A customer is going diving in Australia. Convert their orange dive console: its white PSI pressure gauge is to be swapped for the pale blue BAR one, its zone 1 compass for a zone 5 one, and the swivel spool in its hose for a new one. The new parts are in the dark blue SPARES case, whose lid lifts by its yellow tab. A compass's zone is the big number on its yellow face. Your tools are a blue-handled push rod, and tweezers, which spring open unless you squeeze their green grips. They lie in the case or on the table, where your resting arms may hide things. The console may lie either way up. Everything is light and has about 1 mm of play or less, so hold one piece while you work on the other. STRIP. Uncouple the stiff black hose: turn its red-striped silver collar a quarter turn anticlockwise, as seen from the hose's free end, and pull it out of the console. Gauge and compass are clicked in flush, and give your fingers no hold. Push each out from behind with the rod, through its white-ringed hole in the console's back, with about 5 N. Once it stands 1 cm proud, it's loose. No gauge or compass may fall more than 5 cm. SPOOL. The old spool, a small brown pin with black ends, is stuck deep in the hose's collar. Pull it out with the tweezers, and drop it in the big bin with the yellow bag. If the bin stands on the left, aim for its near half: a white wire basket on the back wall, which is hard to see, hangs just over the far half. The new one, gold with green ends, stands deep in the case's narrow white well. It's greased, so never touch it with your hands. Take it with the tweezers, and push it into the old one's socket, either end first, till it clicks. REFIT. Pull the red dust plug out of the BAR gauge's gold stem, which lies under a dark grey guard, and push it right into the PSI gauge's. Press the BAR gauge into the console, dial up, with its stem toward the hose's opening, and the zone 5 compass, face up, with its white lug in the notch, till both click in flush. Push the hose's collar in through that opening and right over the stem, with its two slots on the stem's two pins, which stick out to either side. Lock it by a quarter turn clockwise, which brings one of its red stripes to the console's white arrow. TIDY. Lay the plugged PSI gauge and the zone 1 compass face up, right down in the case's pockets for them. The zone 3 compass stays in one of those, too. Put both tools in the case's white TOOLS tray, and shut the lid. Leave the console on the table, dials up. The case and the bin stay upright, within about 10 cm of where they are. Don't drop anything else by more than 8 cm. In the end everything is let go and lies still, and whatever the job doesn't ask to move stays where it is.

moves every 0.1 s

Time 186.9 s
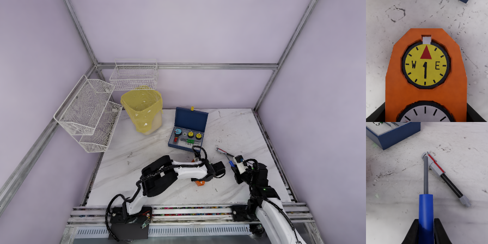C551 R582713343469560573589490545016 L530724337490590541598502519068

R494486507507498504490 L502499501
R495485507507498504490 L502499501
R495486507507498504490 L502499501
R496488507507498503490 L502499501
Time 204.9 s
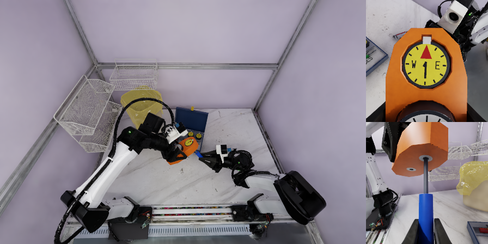C551 R528667335402487514513505599016 L507651332576565505534468412068

R500498501 L502508500
L502507500
L502508500
R499498500 L501507499
R499497500 L500506497
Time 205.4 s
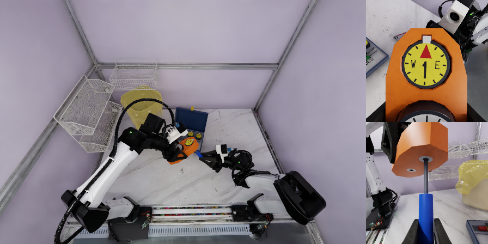C551 R528667335402488515514506599016 L508652333576564505533468411068

R499496500 L500503497
R499496500
R500497501 L498497500
R500498501 L498497500
R500498501 L498497501
R500498501 L498497500
R500498501 L498497500
R500498501 L499497500
R500498501 L499497499
R500498501 L499497499
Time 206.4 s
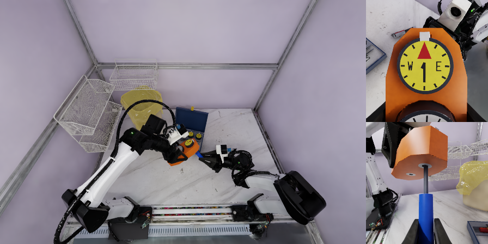C551 R528667335402487514514506599016 L508653332576565504533467411068

R500498502 L499497499
R500498502 L499498500
hold
hold
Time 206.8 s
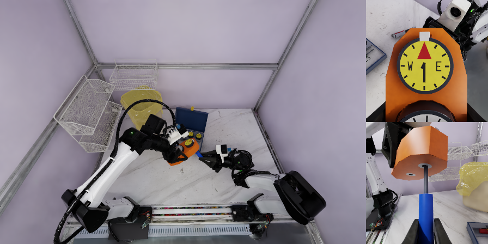C551 R528666335402487514514505599016 L508653332576565504533467411068

hold
L497494501
L494489502
L491484503501499500490
R500503500 L491485503501499499490
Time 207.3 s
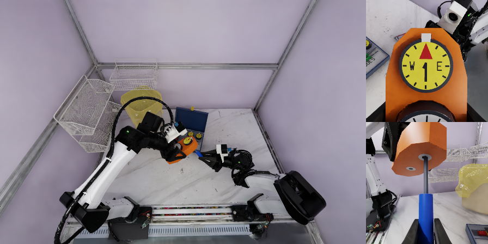C551 R527665336402486515514504599016 L506648332576565507534469411068

R500504499 L491486503
R500504497 L492484503500499499490
R500505497498498499490 L492480504
R500504497498498499490 L494480505501500498490
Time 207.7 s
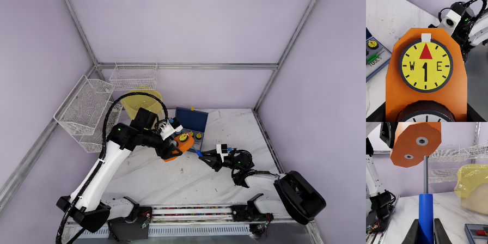C551 R527665336402486516515504599016 L501642332576564510536471411068

R499513507497498491490 L497489505
R498522517496499484490 L501498504
R498529527495500478490 L507514504496495500490
R497534530495500475490 L511526506495487502490
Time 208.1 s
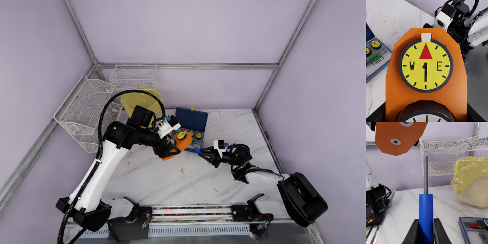C551 R527668343402497518517503598016 L500641332575565511538470413068

R498542528493500472490 L513535509494479504490
R499547527492500471490 L513534513496474505490
R500552526490499470490 L512529522499470504490
R502553526490500470490 L512529527500467504490
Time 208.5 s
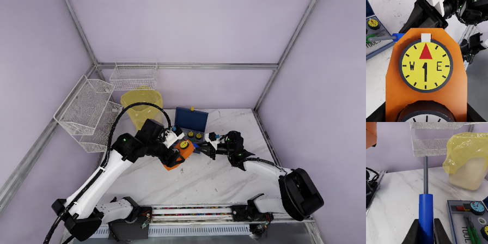C551 R525675354404522519520502598016 L503654328567572516555467423068

R503551525490501470490 L512529528501466504490
R504548523491501470490 L512528528501466504490
R505546523492500471490 L510527528502465503490
R506545522492500471490 L510527528502464503490
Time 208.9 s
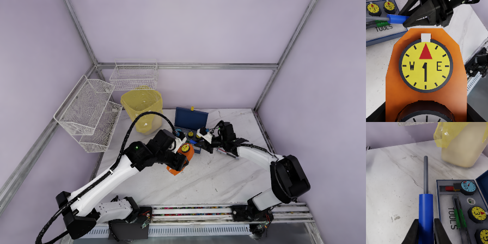C551 R525686365415548520524501597016 L506664329555579528574470441068

R506544522492500471490 L510529527502464503490
R506543520492500471490 L511531526502464504490
R504542516493499474490 L510534526502464505490
R505543512493499476490 L509534525502464505490
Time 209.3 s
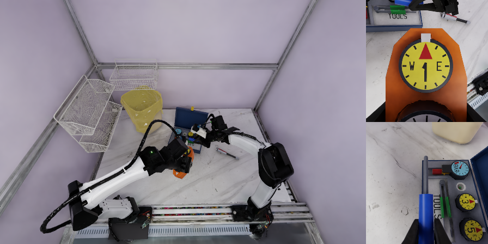C551 R525696376430569520527499596016 L510674330540584536589474463068

R505547503495499484490 L508535525502464505490
R505549498498499491490 L507535523502464505490
R503537493499498496490 L506535521503465506490
R501525493 L505534520503465507490
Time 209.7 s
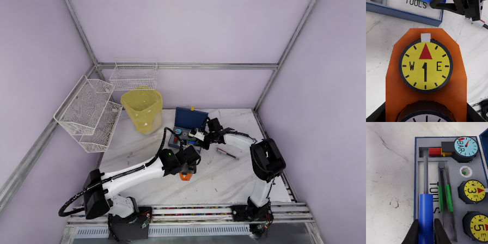C551 R527707377438576520528498596016 L513686331522589539597480490068

R498513495 L505531520504465506490
R498508495 L504528519505466507490
R498509493498497500490 L501529517505466508490
R499510491497497500490 L498531515504467510490
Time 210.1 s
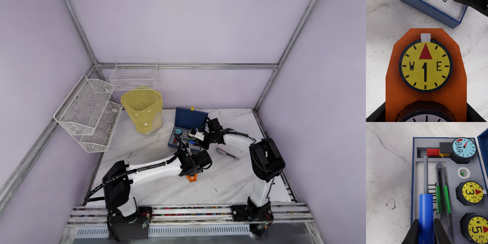C551 R526708378437575521527496596016 L518696333507592539597485518068

R499510491497498500490 L495533514504467511490
R499508492497498500490 L493534512503468513490
R498504494 L492534510503469514490
R498500497 L491534509503470515490
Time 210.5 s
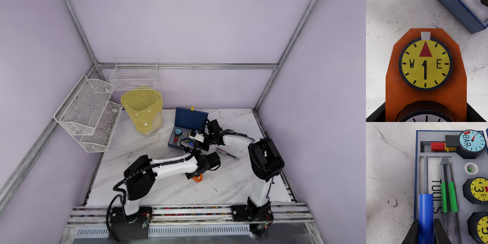C551 R527710376438576519526497596016 L523706335492594534589491545068

R498499498 L488534508503472515490
R499499498 L484532506502474516490
L481524504503481515490
L479520502503486514490
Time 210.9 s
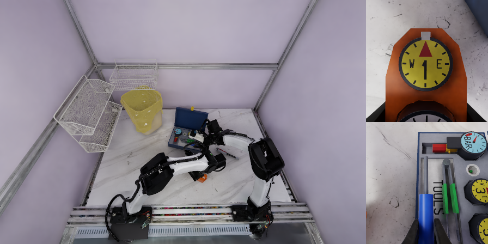C551 R526710376437576518525498597016 L526715337482594529578495563068

L477518500503491513490
L477519500502493513490
L478517500502495513490
L479518501502497513490
